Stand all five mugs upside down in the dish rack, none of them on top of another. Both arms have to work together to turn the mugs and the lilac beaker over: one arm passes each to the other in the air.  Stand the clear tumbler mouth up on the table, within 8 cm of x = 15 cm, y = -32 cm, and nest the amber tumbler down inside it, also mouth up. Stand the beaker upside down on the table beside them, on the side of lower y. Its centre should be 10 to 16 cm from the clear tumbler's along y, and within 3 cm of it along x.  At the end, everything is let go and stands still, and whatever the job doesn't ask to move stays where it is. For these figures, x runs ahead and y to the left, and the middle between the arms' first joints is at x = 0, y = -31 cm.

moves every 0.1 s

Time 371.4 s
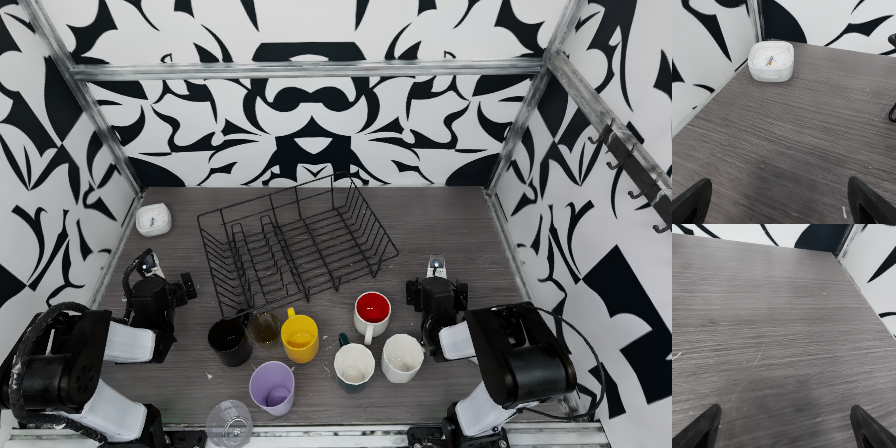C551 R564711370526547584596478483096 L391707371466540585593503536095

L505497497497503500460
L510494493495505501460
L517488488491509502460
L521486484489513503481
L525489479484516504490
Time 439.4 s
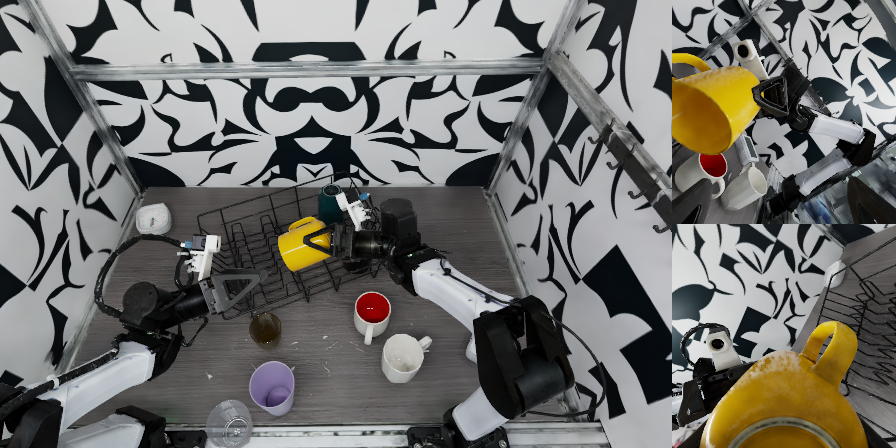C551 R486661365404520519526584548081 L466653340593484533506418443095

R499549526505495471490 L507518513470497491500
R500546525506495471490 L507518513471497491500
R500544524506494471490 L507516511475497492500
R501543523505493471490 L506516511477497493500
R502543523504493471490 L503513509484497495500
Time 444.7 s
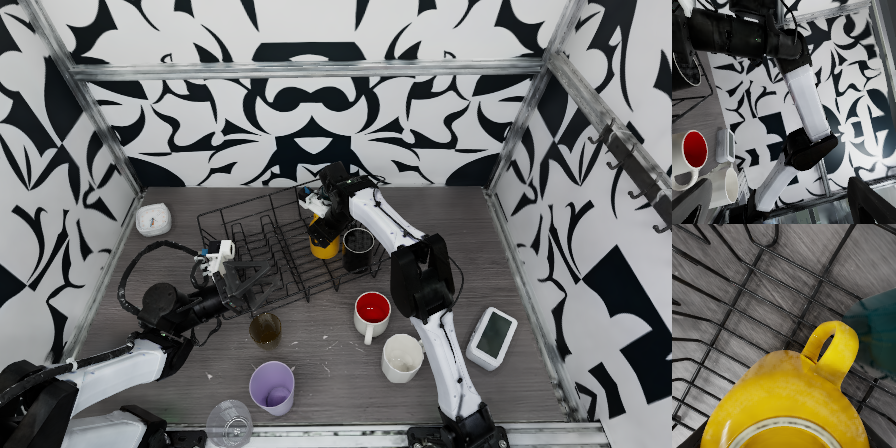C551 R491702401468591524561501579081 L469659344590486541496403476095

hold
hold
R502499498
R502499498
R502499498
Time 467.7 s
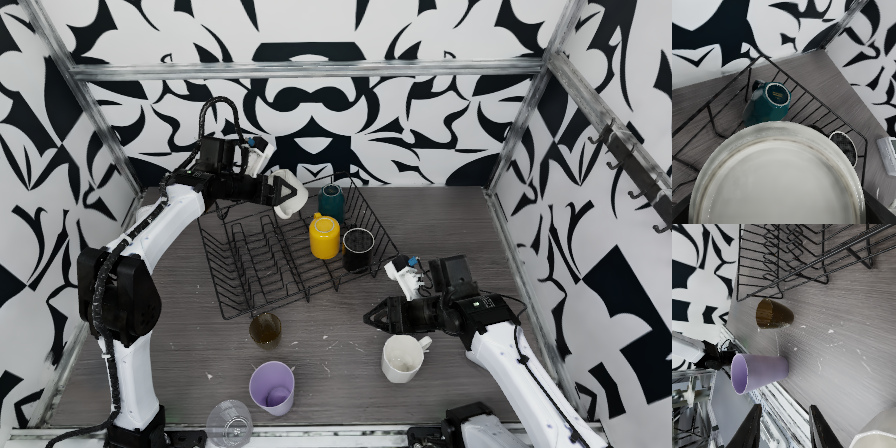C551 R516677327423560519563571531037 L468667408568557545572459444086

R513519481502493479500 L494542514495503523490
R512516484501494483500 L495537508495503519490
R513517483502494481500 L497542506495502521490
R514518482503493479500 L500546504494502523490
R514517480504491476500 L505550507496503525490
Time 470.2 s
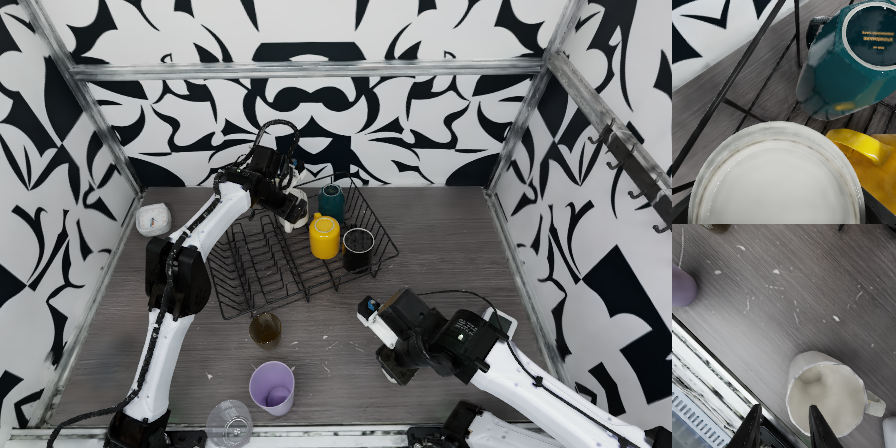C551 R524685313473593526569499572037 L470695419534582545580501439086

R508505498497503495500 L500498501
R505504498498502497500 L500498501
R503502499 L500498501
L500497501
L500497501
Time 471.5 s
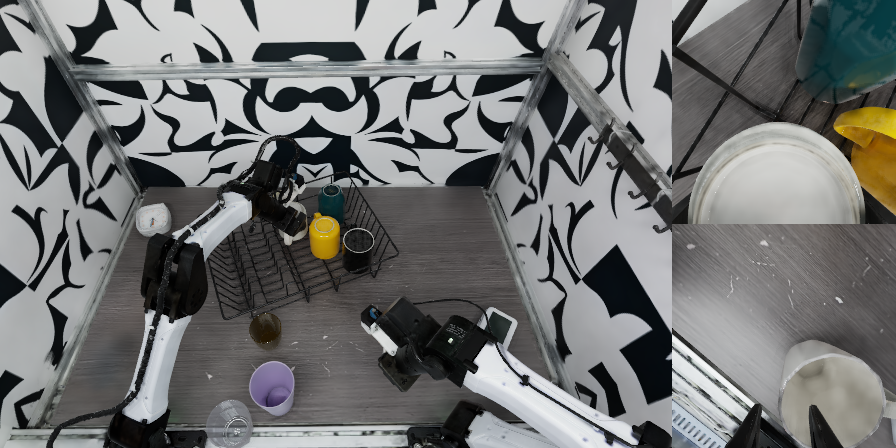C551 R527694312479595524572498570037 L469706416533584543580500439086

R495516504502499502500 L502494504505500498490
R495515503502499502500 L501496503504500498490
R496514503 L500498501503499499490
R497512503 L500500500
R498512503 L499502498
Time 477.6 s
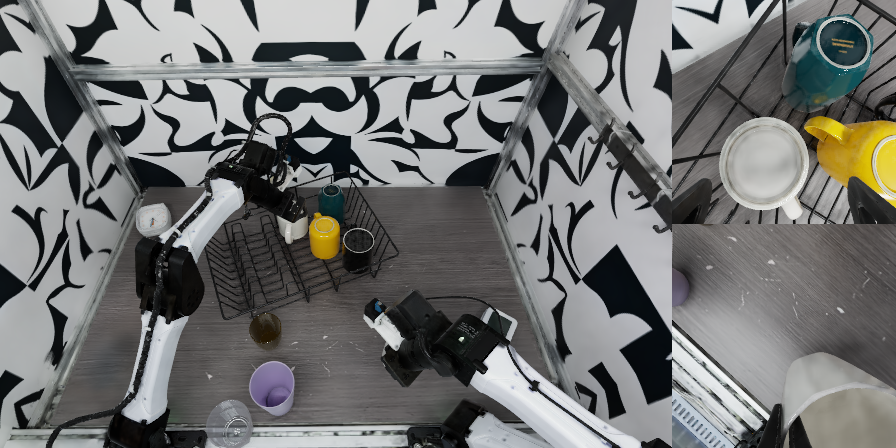C551 R526689313470592524572506569008 L469690414540583539581488443095

R470454519512497528493 L491447461485493477500
R464452523514496531493 L494440456487493475500
R460450527516496533493 L496440454488493475500
R465457524514496527492 L499451465492495480500
R465459523514496527492 L500457467492495480500
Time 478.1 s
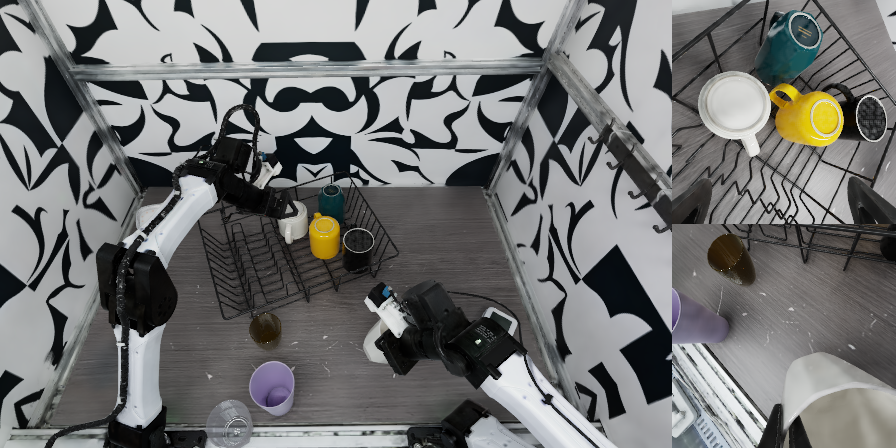C551 R519681318448580530570520569008 L466678400555578529580460456095

R464458524514496528492 L499461464491495480500
R468460522514497525493 L498466469493496483500
R466455524515497528493 L498459468494495481500
R464450525516497531492 L499455467495495479500
R468452524516497528493 L499461469495496481500
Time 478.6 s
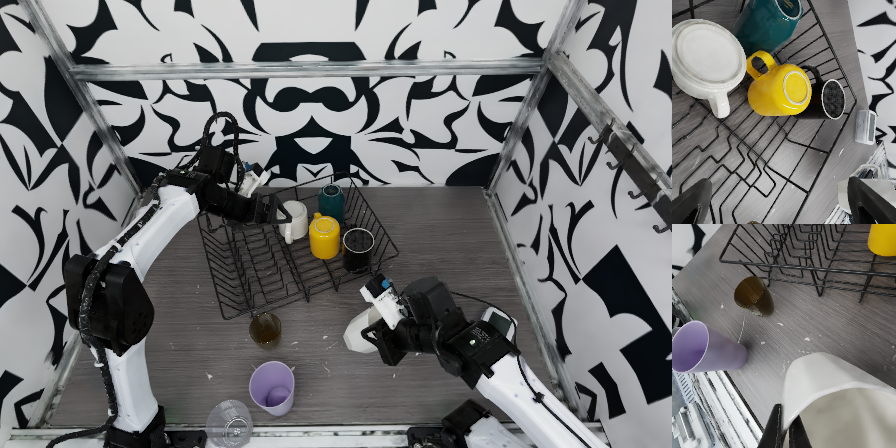C551 R512679322433567532565532569008 L464673386566572522574440470095

R467447524517497530492 L499460467495495480500
R465442525518497532493 L500461465494495479500
R469445522518497529493 L500466469495496482500
R469442522518497530493 L500463467495496480500
R469438523519497532493 L500463465494495478500
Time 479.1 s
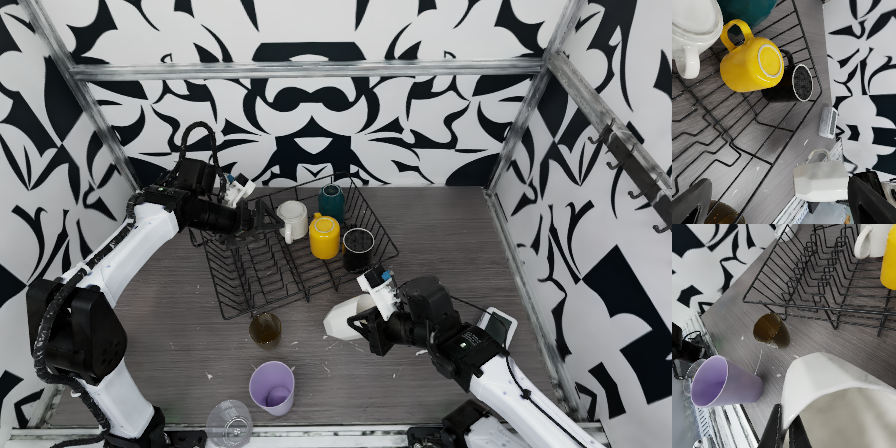C551 R505676328421550536559542569008 L463667374577561520564425484095

R473439520519496529492 L500469469495496482500
R474435519520496531493 L501467468494496480500
R474429518521496534493 L502465466494495478500
R474426519522496536492 L501469459490495476500
R480430513521496530493 L501470471494496481500
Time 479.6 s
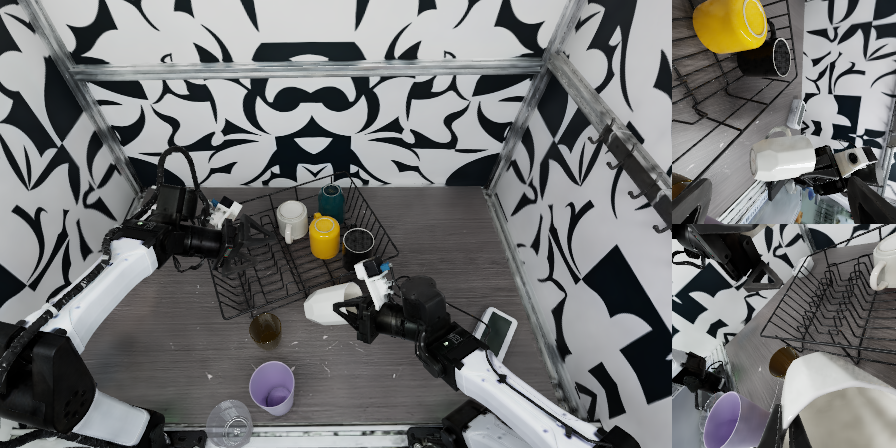C551 R498673334413530539549554569008 L463663360586547519548412501095

R482425511522496531493 L502468475495497480500
R487427506522496526493 L502474486498498485500
R490434504521497522493 L501480487499499489500
R491436503520497522493 L502477485498499487500
R491438503520497524493 L502478479496498484500
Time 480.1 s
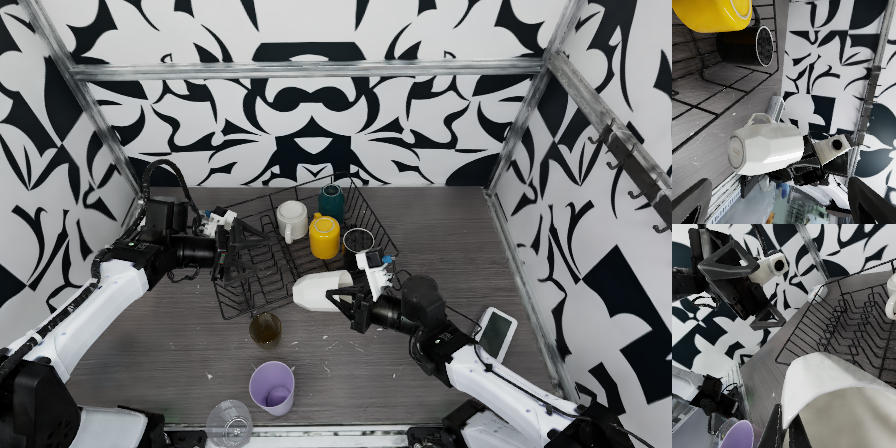C551 R495667338409513540540558571008 L463660354591537521535407511095

R491441504520497524493 L502479476495498483500
R492441502520497525493 L503476479496498483500
R493437500521497525493 L505475484498498484500
R494435498522497524493 L505477486498498486500
R496436496522498523493 L504478488499499487500
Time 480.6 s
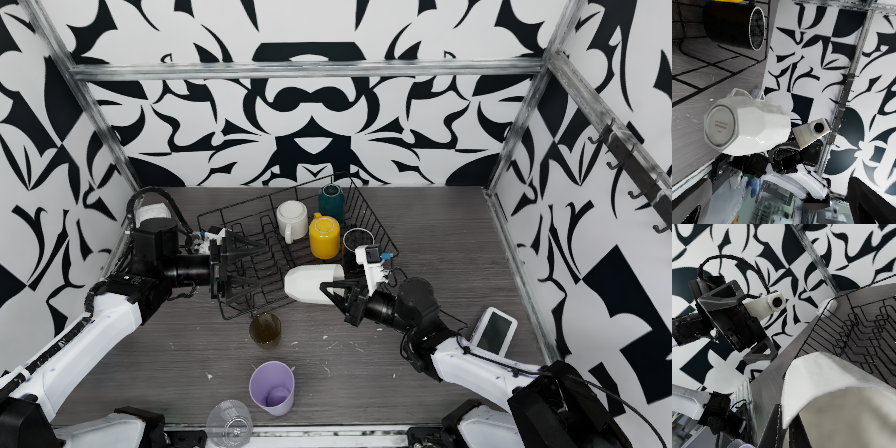C551 R492666341408501540532562572008 L463659348594525524520405523095

R498439495522498520493 L504479491501500490500
R499443495521498520493 L504481491501500490500
R499446495520498520493 L505482489501500490500
R499448495520498520493 L506484487500500489500
R501448493520499518493 L504483491502500491500
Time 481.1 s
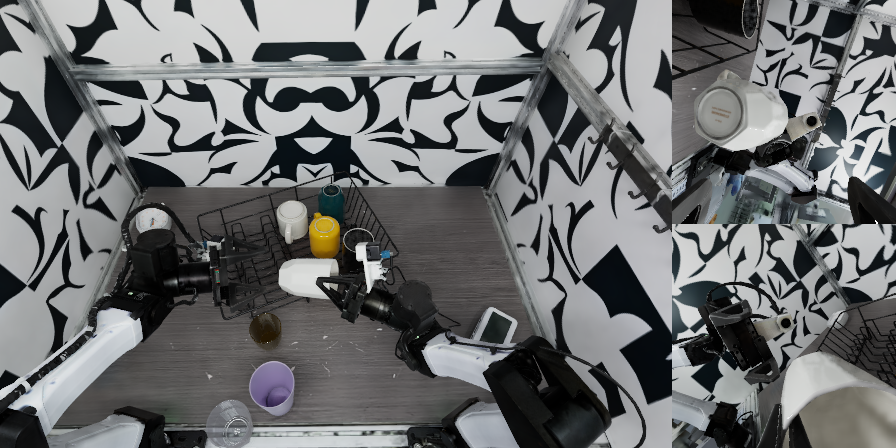C551 R490664343408491539525563574008 L465658345595518524510405530095

R502447492520499516493 L502482495504500494500
R503447491519499515493 L501482498505499496500
R503450491518500514493 L500485497506500497500
R503454492517500512493 L500486497506500498500
R503456492516500512493 L499487497506500498500
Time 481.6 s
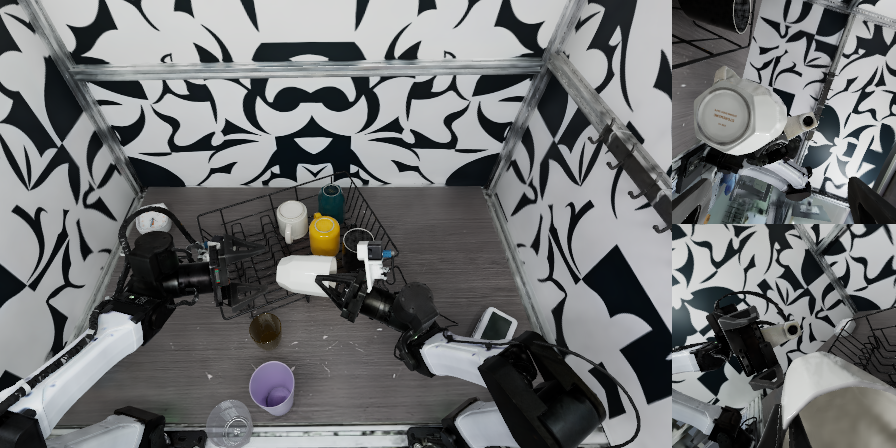C551 R490660342409485538522561576008 L466656345596514525506405529095

R503458493516500511493 L499490497505500498500
R503461495515501510493 L500494498503500499500
R503466496513501509493
R503471497511501507493
R504477498508501506493
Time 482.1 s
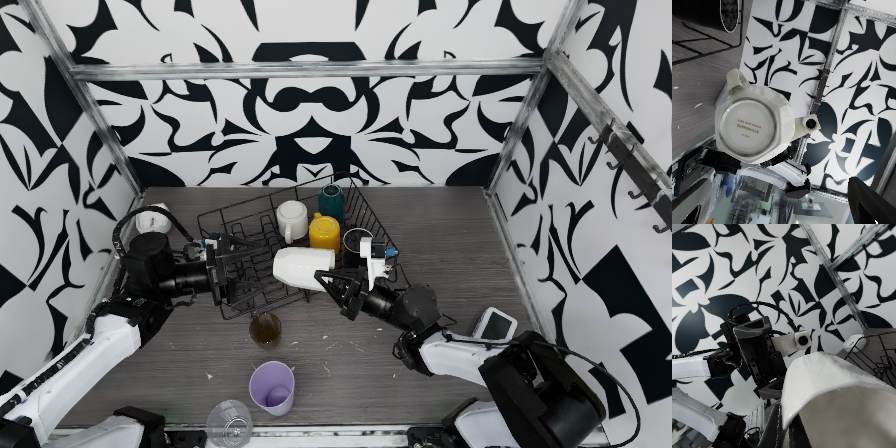C551 R490653341410476535518555582008 L465654344596512525505404526095

R503485499506501504493
R503492499503501502493
R502496500
hold
hold
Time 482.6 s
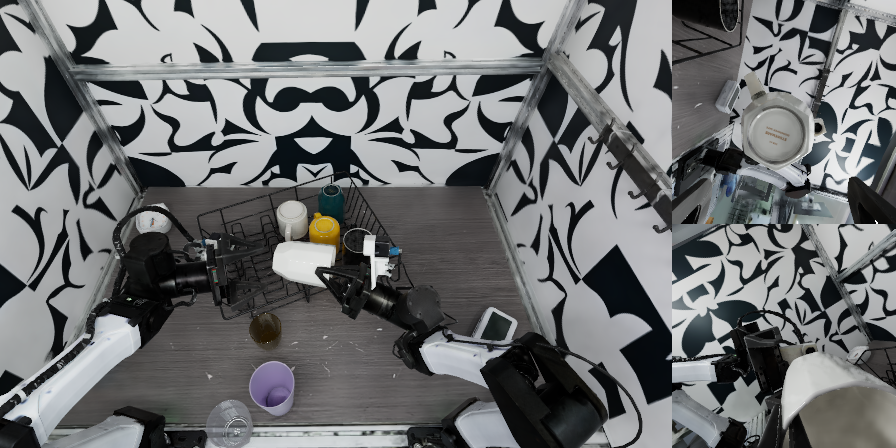C551 R490650341411471535516551584008 L466654344596512525505404526095

R500503502
R500504502
R500504502
R499504502
R499503501
R499503501
R499503501
R500502501
hold
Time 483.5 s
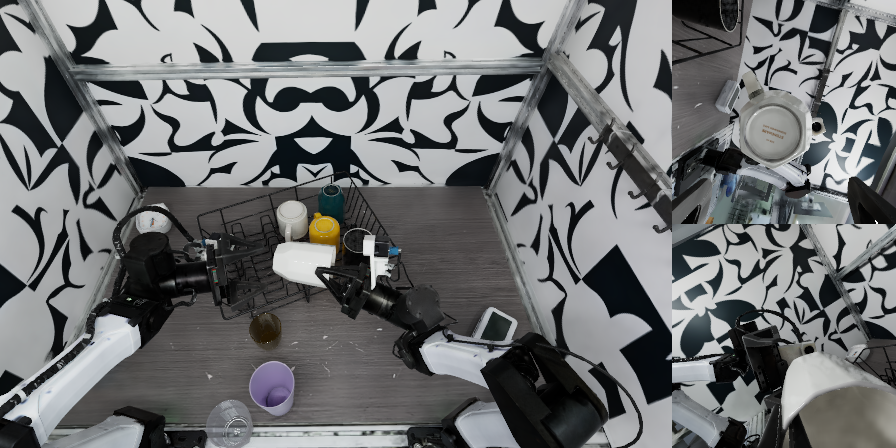C551 R490650341411472535517552584008 L466654344596512525505404526095

hold
hold
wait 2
L506499499
L512498498
L520498498500500501500
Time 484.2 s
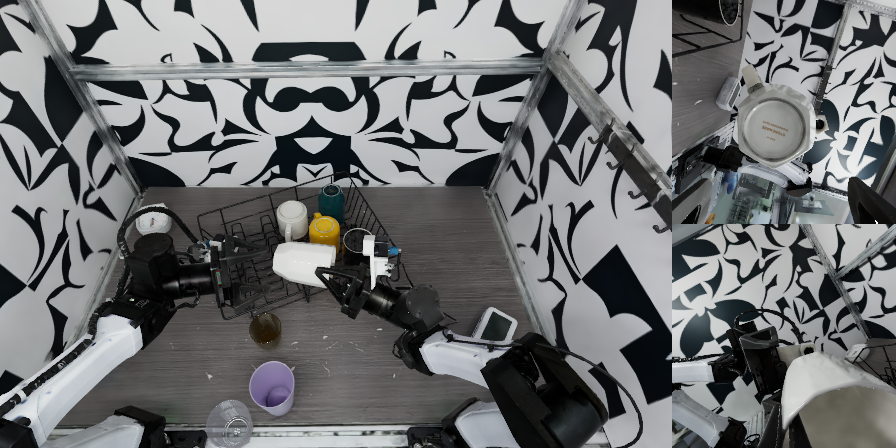C551 R490650341411473535517552584008 L468654342597512523506404526095

L524498501
L524498507
L523497513500497500500
L519494519502496499500
L517488521504496498500
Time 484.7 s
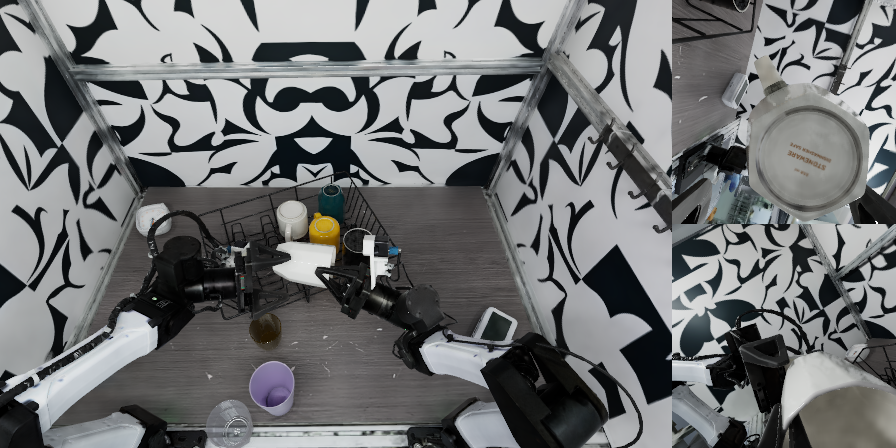C551 R490650341411473535517552584008 L477659342596517521511405530095

L514486522505497497500
L512486521505497497500
L509487517504498497500
L507489515504498497500
L506489514503499497500
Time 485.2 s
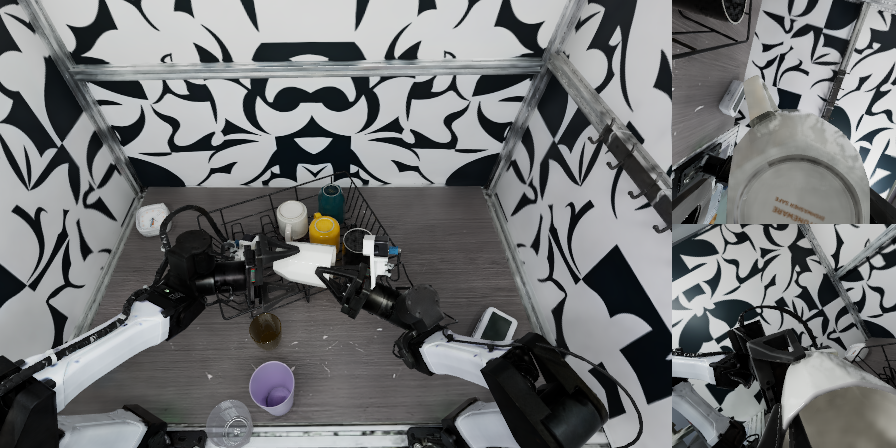C551 R490651341411473536517553583008 L481659346596517523510405528095

L506489515503499497500
L506491515503499497500
L505492514503499497500
L503491512503499497500
R500499499 L502491510502499497500
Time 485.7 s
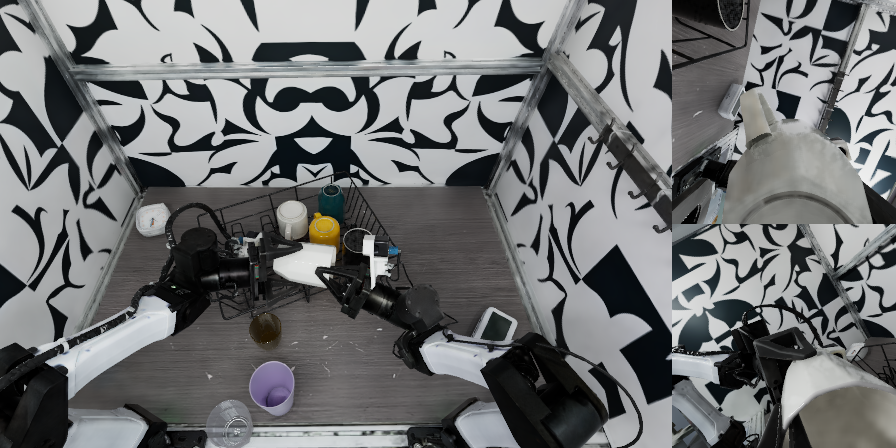C551 R490651341411473536517553583008 L482660349596516523510404527095

R500498499 L502491508502499498500
R500498498 L502490507502499498500
R500498498 L502491507502499498460
R500499499 L501490508502499498460
R500498499 L501497506500499499460
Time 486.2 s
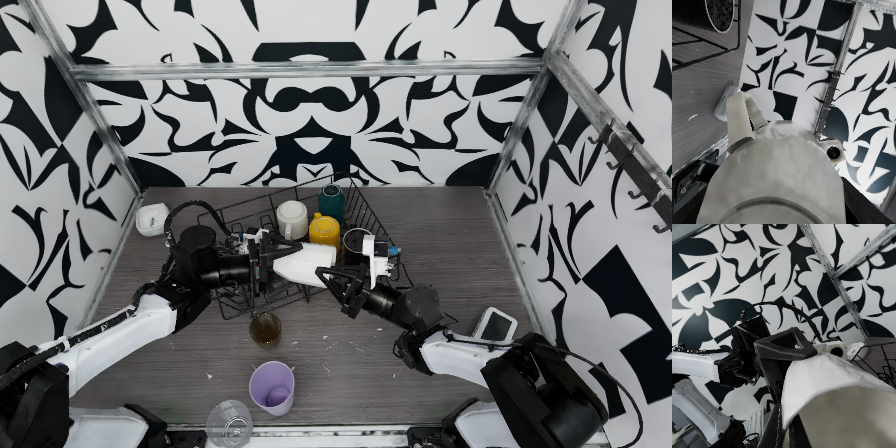C551 R491651341410473536517553583008 L482658350596514523508404525077

R500498499 L501498504499500499460
R500498499 L501498502499500499460
R500498499 L501498502499499499460
R499498498 L500498501
R499498498 L500498501
R499498498 L499498502
R499498498 L500498502
R499498498 L500498502
R499498498 L500498501
R499498498 L500498501
R499498498 L500498502
R499498498 L499498502
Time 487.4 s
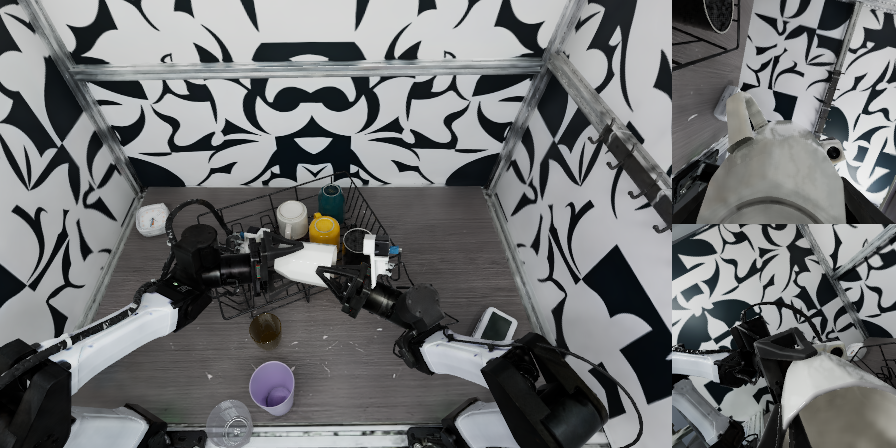C551 R491651342411473536518553583008 L483658350596514523508404525077

R500498498 L499498502
R500498498 L500498501
R500498498 L500498501
R500498498 L500498502
R500498498501500501531 L499498502
R500498498501499501531 L500498501
R500501500500499500522 L500499501
